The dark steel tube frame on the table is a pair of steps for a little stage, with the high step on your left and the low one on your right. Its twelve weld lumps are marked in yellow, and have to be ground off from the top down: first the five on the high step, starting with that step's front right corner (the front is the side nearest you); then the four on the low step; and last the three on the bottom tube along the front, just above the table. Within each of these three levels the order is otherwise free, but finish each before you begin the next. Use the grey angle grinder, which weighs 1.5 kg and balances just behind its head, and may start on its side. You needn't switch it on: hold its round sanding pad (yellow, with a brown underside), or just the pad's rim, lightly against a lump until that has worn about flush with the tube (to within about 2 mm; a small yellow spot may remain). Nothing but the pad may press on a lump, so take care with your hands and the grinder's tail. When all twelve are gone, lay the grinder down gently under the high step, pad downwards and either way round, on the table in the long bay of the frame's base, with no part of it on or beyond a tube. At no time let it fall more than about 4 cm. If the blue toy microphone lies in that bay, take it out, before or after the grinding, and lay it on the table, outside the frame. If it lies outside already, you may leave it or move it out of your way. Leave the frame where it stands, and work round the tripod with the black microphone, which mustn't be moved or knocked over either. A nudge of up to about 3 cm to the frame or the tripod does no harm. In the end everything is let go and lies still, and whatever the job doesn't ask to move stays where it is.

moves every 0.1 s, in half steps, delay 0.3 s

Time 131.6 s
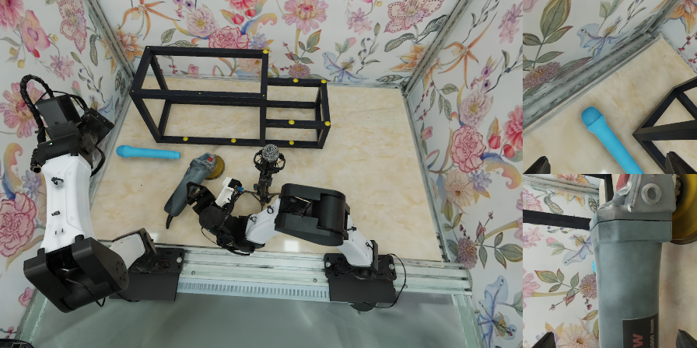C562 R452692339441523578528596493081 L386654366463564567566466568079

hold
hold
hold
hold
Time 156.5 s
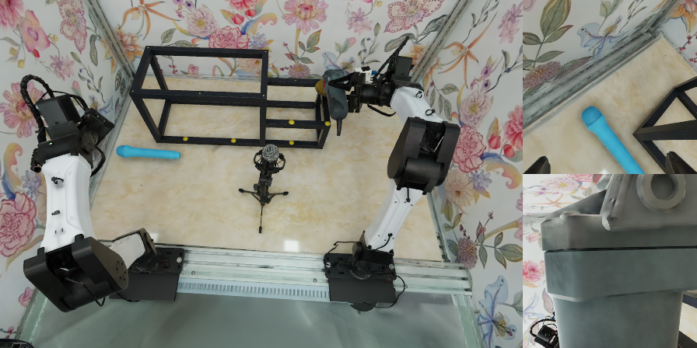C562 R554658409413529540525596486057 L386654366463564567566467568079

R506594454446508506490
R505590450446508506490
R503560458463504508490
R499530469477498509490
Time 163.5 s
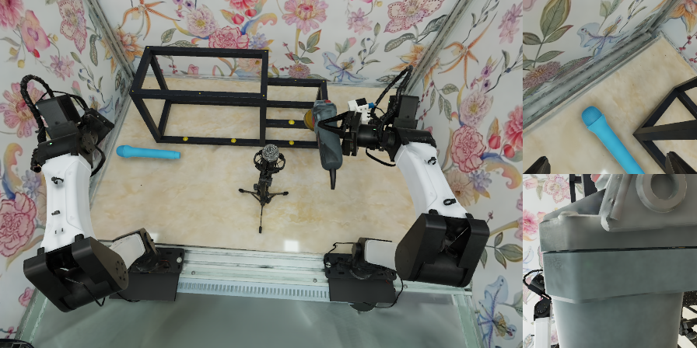C562 R539647362411529534529596494057 L386654366463564567566467568079

R482538529511504495490
R489550523505506495490
R495562522488512492490
R497570523477516491490
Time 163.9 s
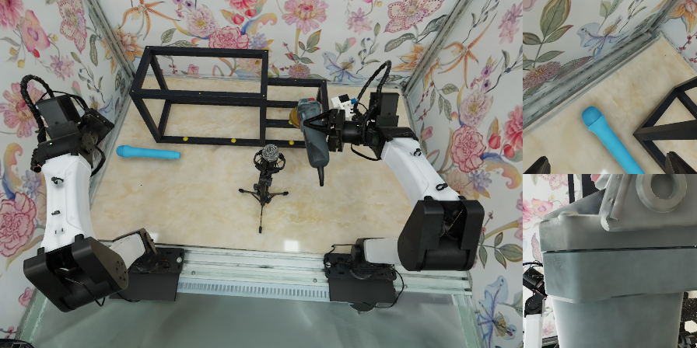C562 R531651365409529529530596499057 L386654366463564567566467568079

R499570515474516492490
R503576503469516491490
R508572492467514491490
R513570487465514489490
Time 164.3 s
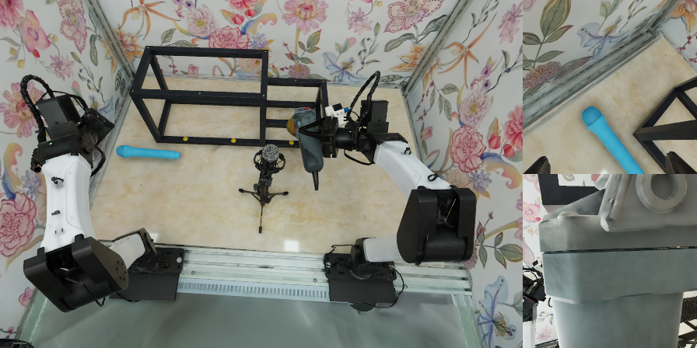C562 R530659366409531528530595493057 L386654366463564567566467568079

R516566482463514490490
R519566477461514490490
R521568473459514491490
R524568468457514491490
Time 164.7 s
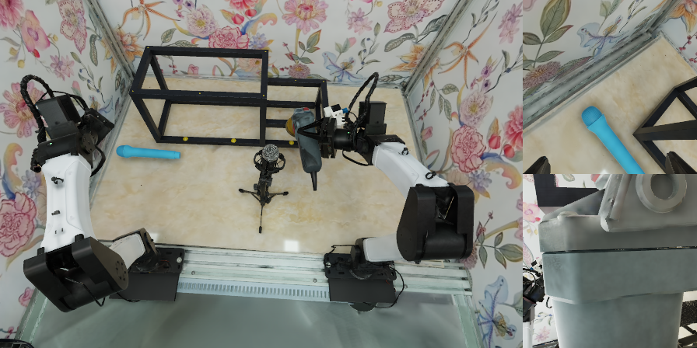C562 R529661366409531528530595494057 L386654366463564567566467568079

R527568463455514492490
R528568461453516490490
R526564459453516490490
R526562459453514492490
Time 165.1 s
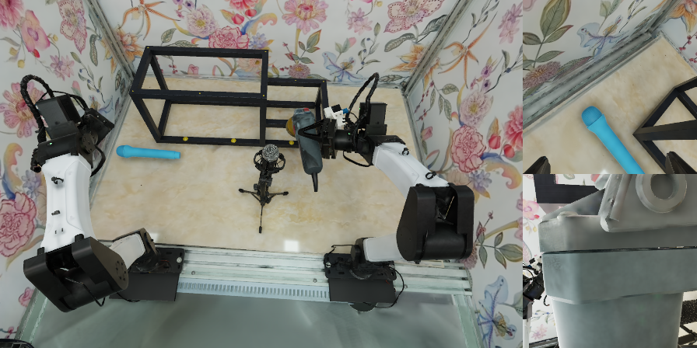C562 R530661366409531528531595496057 L386654366463564567566467568079

R518532469469508497490
R512504479485504499490
R504470483492502502490
R501438485500500502490
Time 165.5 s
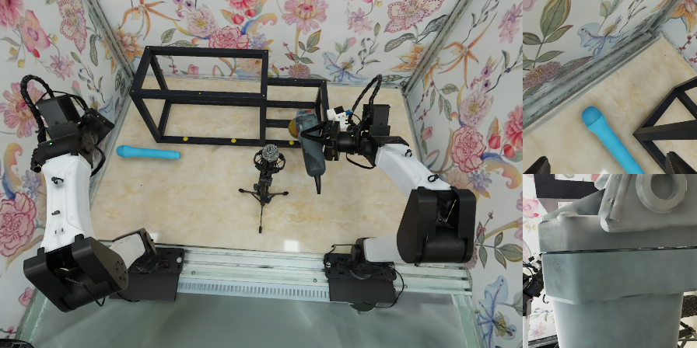C562 R532661364409531528531595496057 L386654366463564567566467568079

R504424472495502505490
R506412462494506508490
R513426438492510512490
R515444419491512514490
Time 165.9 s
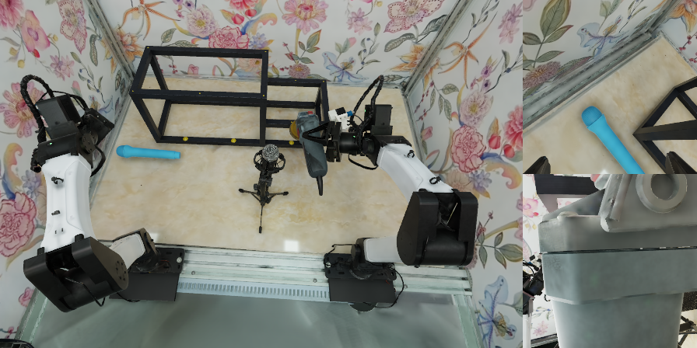C562 R532660363409532527531595493057 L386654366463564567566467568079

R512466428491508514490
R512518444489506515490
R513558468491504516490
R513558485496504511490
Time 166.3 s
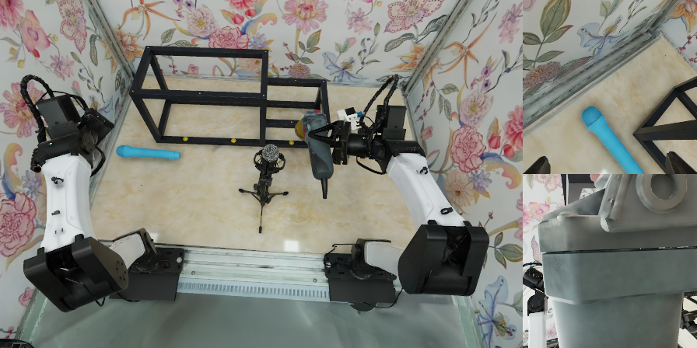C562 R535651355410529533528596491057 L386654366463564567566467568079

R509558502502502508490
R500544516514498507490
R499536523520496506490
R493552522516492507490
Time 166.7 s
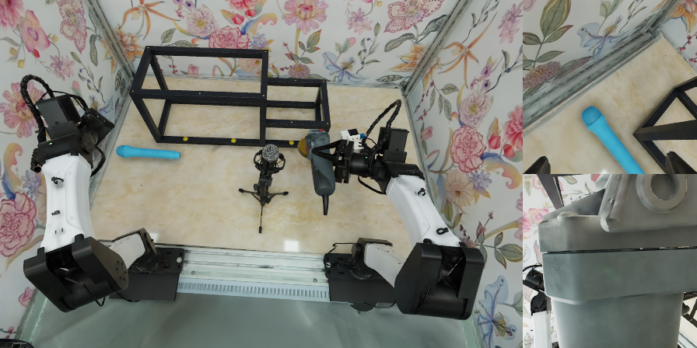C562 R537661348410528534522596480057 L386654366463564567566467568079

R488554519514490507490
R489536515516490507490
R485526516519492504490
R481516515523492501490
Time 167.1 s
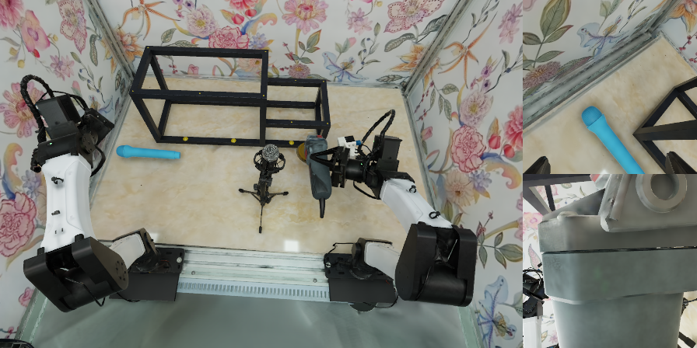C562 R538671351410526535521596482057 L386654366463564567566467568079

R479514517524492499490
R482514518522496497490
R484512520518500496490
R484510522517502494490
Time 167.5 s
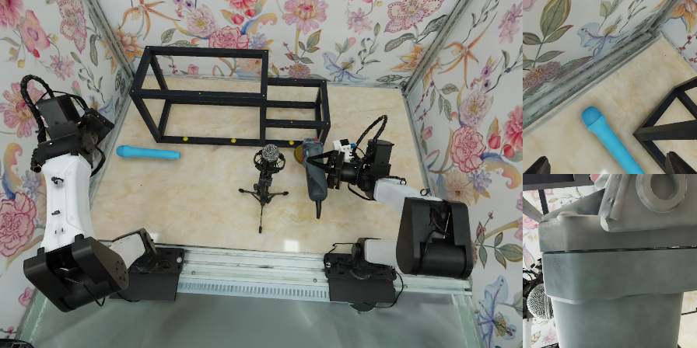C562 R536678353409525534521597485057 L386654366463564567566467568079

R487508523517504492490
R493508524515508493490
R495510522511508493490
R492512520509508494490
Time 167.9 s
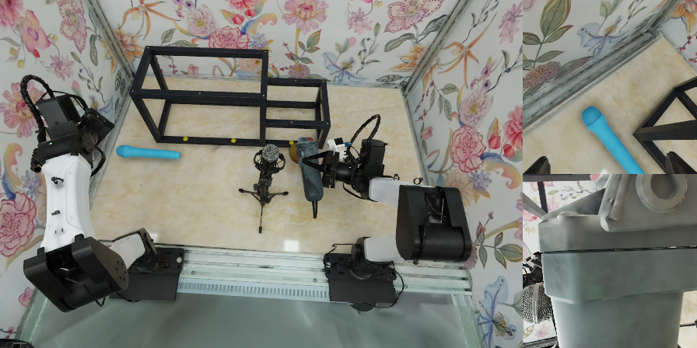C562 R533681355408524531522597491057 L386654366463564567566467568079

R489514517506506492490
R491512514506506492490
R497508515507506494490
R502506516509508494490
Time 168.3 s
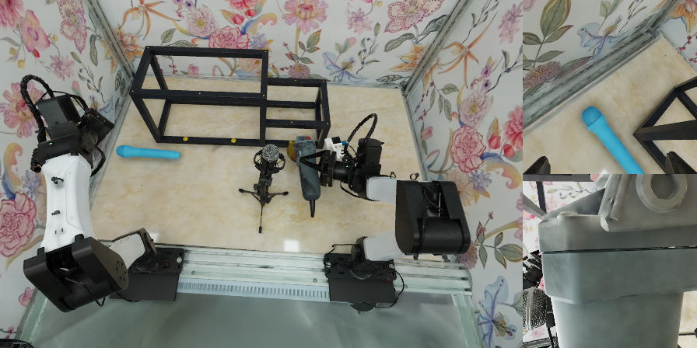C562 R532682356408524531523597493057 L386654366463564567566467568079

R502504518509508494490
R502502518509508494490
R502502516509508496490
R501500514509508496490
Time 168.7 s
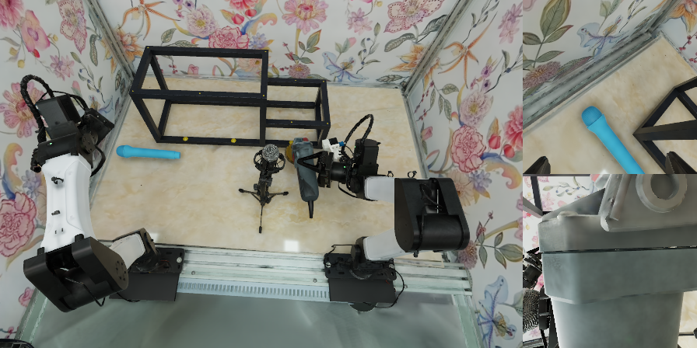C562 R531683355408525530523597492057 L386654366463564567566467568079

R503498512507506496490
R501498506506504499490
hold
hold
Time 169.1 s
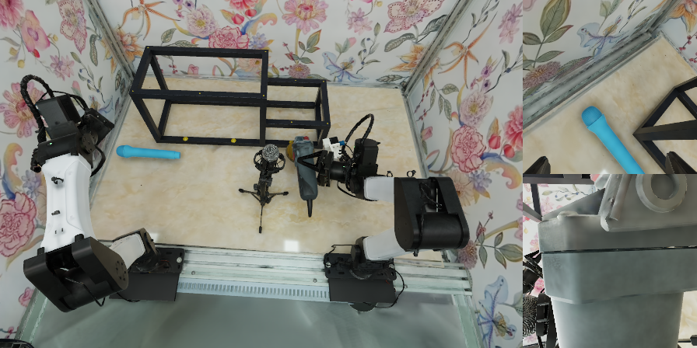C562 R531683357409526533525597493057 L386654366463564567566467568079

R500496502
R498494502
R498494502
R498494502
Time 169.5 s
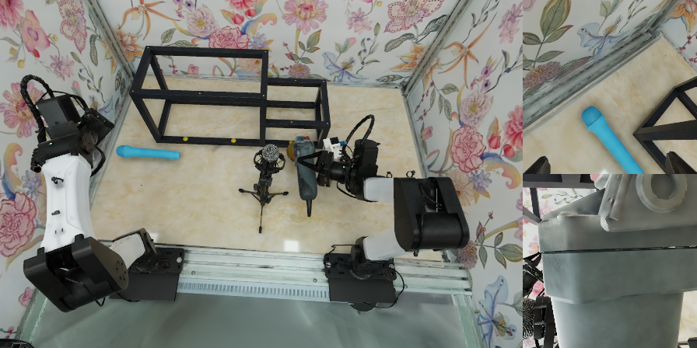C562 R531684357410526534525596493057 L386654366463564567566467568079

R500496502
R500496502
R500496502
R496500509502494502490
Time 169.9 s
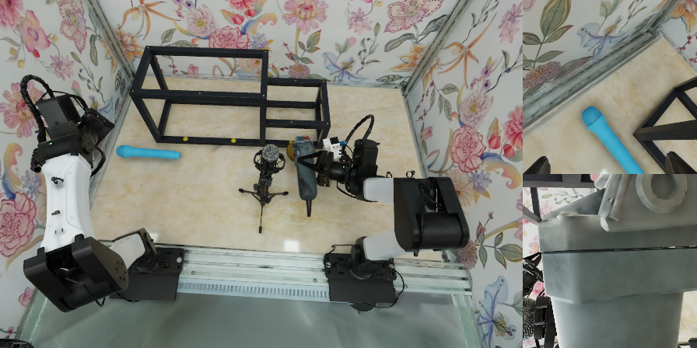C562 R531684357410526534525597493057 L386654366463564567566467568079

R493504514502490502490
R491508523500488502490
R489502531503486503490
R490512529492492502490
R492532520478500501490
R497550507467504499490
R502562498460508497490
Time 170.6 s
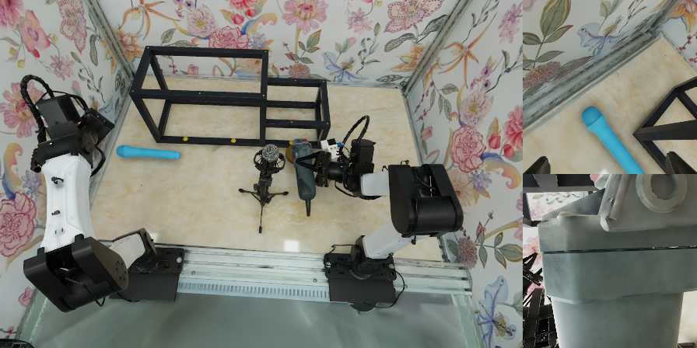C562 R530688359409528531526596489057 L386654366463564567566467568079

R507558496460510495490
R511554495459514493490
R512554489456514494490
R513554487456514494490
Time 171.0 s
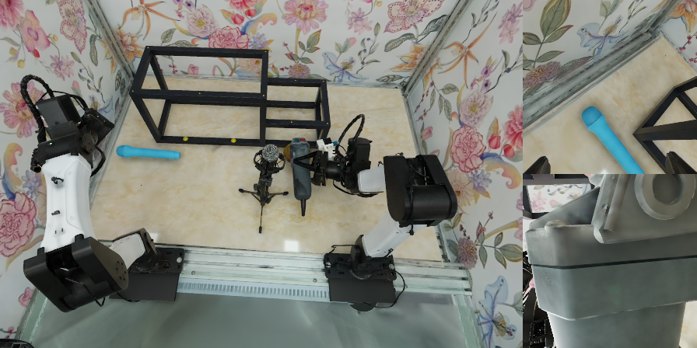C562 R529690360407526527524597491057 L386654366463564567566467568079

R515554482454514494490
R516556480454514494490
R516556478454514494490
R515556474452514494490
R516556472452514494490
R516558470451514492490
R517558465449514493490
R518558463449514493490
R518558461447514493490
R519558459447514493490
R519558457448514495490
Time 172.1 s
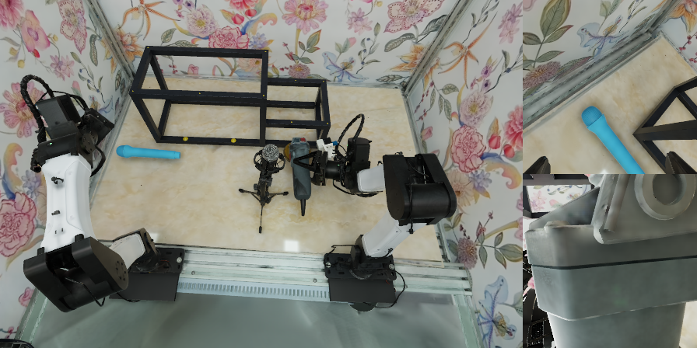C562 R529690360407526527525597492057 L386654366463564567566467568079

R519556455448512497490
R514540464459508499490
R512524471469504499490
R509508475478502501490
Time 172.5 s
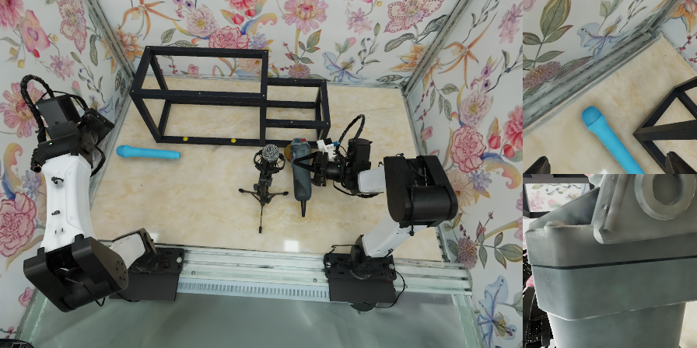C562 R529690359408527528525596492057 L386654366463564567566467568079

R506492482488498503490
R511474465495494505490
R514456446500490508490
R519456430503486512490
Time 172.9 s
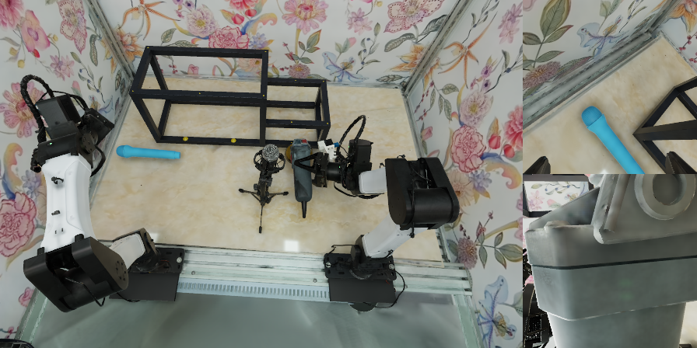C562 R529690358408527528526596492057 L386654366463564567566467568079

R517462420504480518490
R514476415506474525490
R512484409505470532490
R510482416507474533490
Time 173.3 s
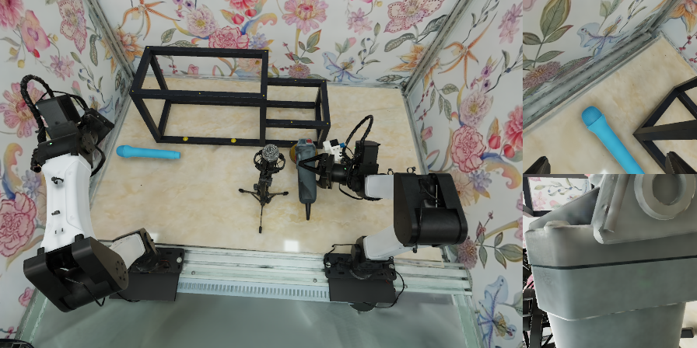C562 R533686355409527530527596495057 L386654366463564567566467568079

R508474424512476534490
R503468432511478532490
R502462434509480531490
R499454433503480530490
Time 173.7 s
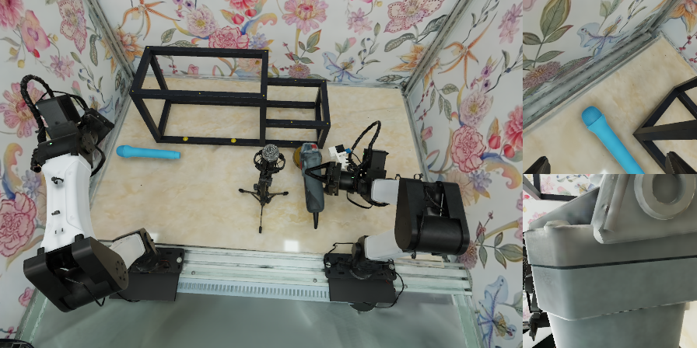C562 R537686349407523528525597504057 L386654366463564567566467568079

R497446433499482531490
R498438437494482530490
R500432445492484526490
R503432448485486526490
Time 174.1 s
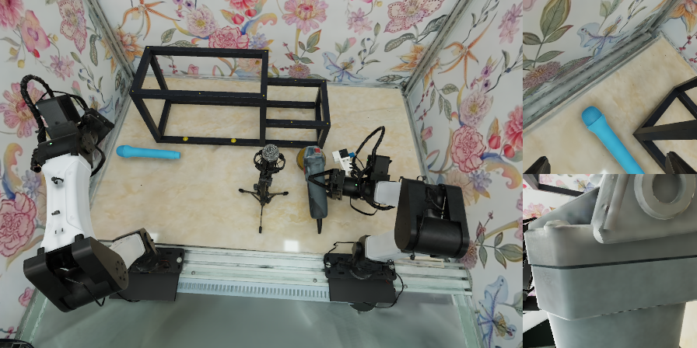C562 R539689345407524528529595513057 L386654366463564567566467568079

R506438443477490524490
R513442438466490522490
R521442438459490519490
R534436441456484514490
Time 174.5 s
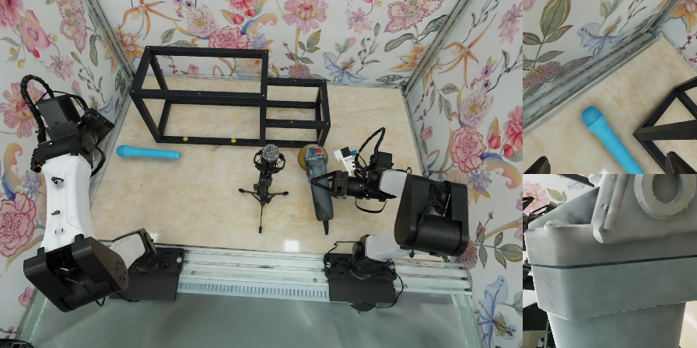C562 R541686343406527523532591525057 L386654366463564567566467568079

R542428441454478512490
R552432449461472509490
R555436455466468505490
R547434453465470510490
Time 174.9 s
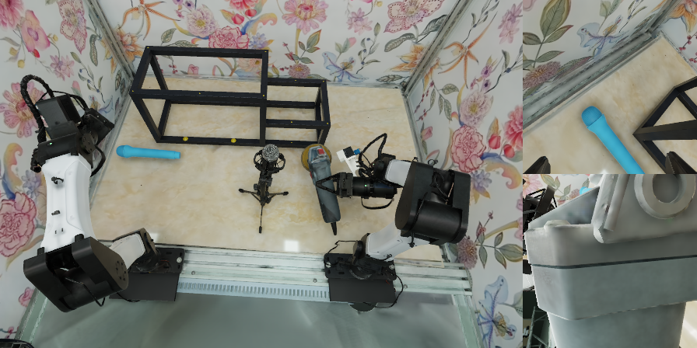C562 R545687342408533519537587532057 L386654366463564567566467568079

R543438454464470514490
R534440451463472518490
R526440449460474523490
R515440447455478528490
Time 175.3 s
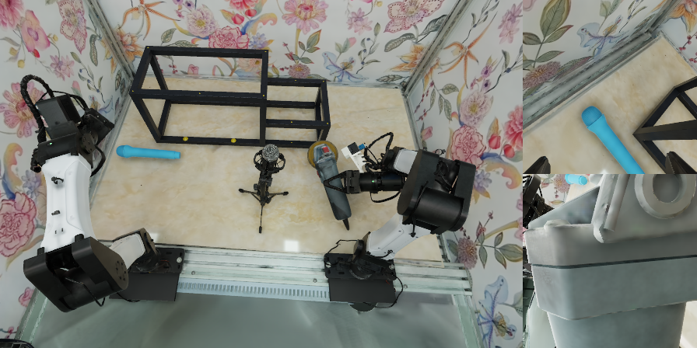C562 R552688344411542516545579541057 L386654366463564567566467568079

R506436443452482531490
R496434444447488537490
R485430440442494542490
R476430440440498544490
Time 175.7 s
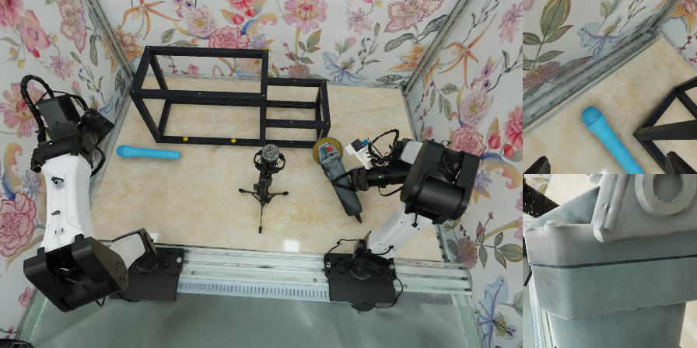C562 R559691347414550511548571552057 L386654366463564567566467568079

R467426434437502547490
R460420429435504547490
R458416430433506550490
R455414428431508550490
